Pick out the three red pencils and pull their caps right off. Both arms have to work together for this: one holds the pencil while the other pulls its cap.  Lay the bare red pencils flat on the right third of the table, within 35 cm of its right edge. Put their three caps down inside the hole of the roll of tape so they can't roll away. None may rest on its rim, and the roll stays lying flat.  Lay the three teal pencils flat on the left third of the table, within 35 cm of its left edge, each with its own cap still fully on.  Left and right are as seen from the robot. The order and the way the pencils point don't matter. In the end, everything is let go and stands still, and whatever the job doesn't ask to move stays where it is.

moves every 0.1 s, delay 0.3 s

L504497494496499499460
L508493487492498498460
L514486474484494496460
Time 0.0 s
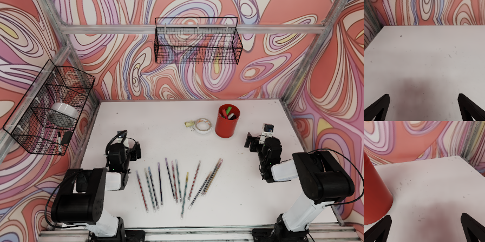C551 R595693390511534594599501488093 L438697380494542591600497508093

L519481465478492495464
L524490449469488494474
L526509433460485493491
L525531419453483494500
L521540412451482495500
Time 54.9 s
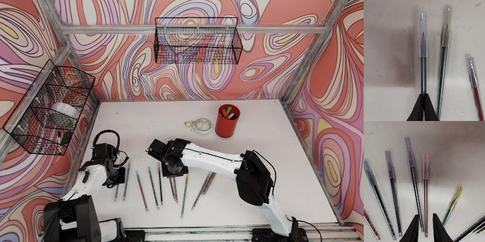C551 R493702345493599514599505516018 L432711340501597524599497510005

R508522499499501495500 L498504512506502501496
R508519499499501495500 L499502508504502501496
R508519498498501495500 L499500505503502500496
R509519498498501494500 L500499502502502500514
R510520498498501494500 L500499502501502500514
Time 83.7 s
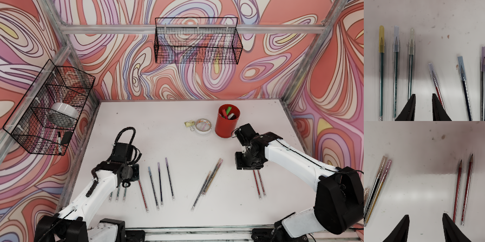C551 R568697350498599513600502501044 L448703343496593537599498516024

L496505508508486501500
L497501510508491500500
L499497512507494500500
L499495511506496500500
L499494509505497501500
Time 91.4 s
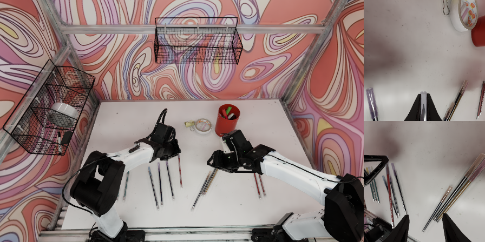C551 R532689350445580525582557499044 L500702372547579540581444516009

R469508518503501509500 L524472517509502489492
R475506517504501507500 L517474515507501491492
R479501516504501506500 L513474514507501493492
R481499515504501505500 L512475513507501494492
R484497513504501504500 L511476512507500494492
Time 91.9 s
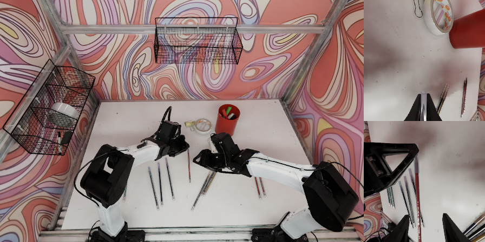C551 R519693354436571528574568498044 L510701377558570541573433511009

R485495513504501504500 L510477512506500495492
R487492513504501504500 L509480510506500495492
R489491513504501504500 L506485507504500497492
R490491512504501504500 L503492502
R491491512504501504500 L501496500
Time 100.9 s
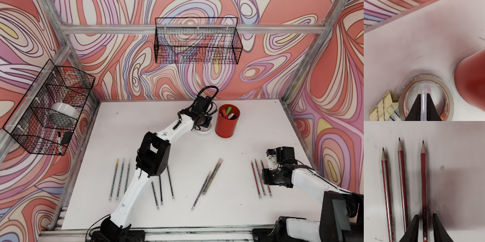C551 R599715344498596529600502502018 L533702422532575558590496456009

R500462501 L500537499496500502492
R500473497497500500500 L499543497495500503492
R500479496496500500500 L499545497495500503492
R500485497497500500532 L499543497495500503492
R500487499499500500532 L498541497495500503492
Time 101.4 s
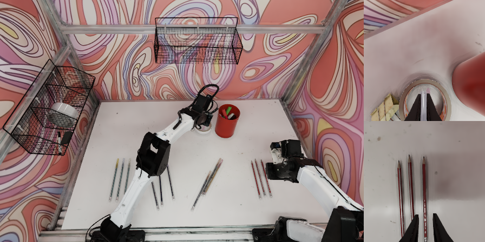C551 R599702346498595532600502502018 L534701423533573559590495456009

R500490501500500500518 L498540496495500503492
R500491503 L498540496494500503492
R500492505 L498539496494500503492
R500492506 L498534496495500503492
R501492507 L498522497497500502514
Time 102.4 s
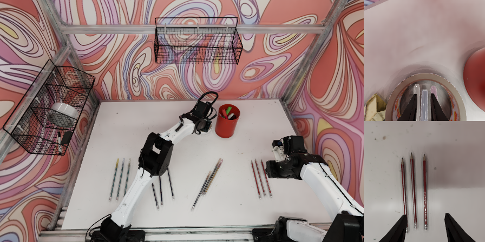C551 R599697344498596529600502502050 L533713422530577556590496456019

L497413493513500493500
L494394487517500491500
L485405471516500491531
L477426458514500493531
L475452456510500495517
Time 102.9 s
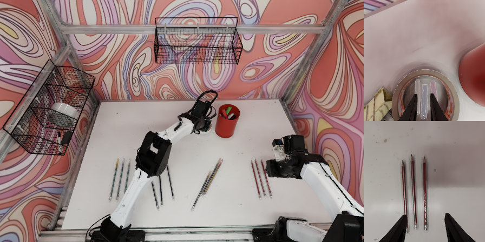C551 R599696345498595530600502502050 L532706419532575558590496456019

L477467461508499496500
L484472474508499496500
L486473480507499497500
L491470488507499496500
L493470492507498497500
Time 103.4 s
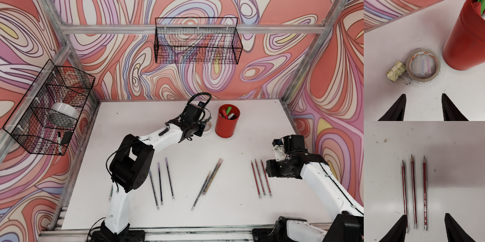C551 R599696345498595530600502502050 L522691400536570562589495454049

L496472497507498497500
L497475499506499497500
L497477501505499498500
L497477501505499498500
L497476501505499498500
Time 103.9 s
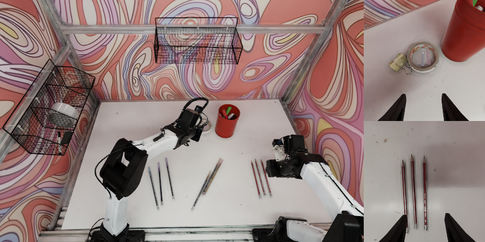C551 R599696345498595530600502502050 L520689396536568564589495454049

L497476501505499498500
L497478501504499498500
L498486501503499499500
L499497501
L499504500
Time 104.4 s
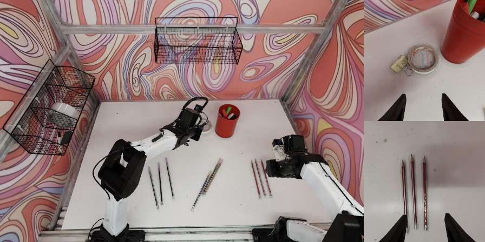C551 R599696345498596530600502502050 L520685396537566565589495455049

L499505500
L500505500
L500504500
L500504500
L500504500
L500504500
L500504500
L500504500
L501504500
L500504500
L500504500
L500504500
L501503499
L501503500
L500503500
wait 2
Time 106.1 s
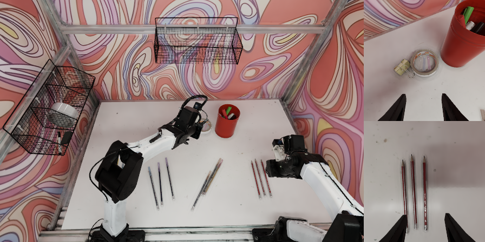C551 R599696345498596530600502502050 L520682396537564567589495455049

hold
hold
hold
hold
hold
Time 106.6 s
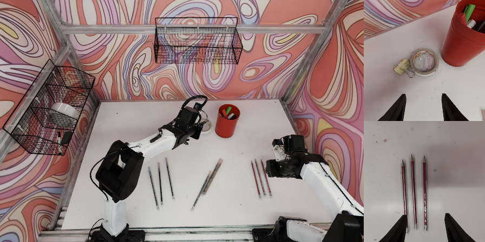C551 R599696345498596530600502502050 L520683396537564567589495455049

hold
hold
hold
hold
hold
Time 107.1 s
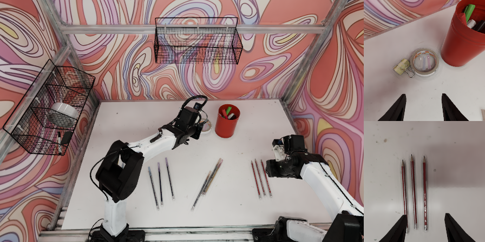C551 R599696345498596530600502502050 L520683396537564567589495455049

hold
hold
hold
hold
hold
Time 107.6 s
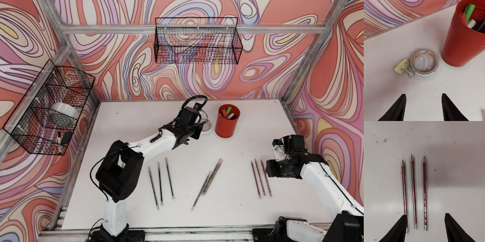C551 R599696345498596530600502502050 L520683396537564567589495455049

done
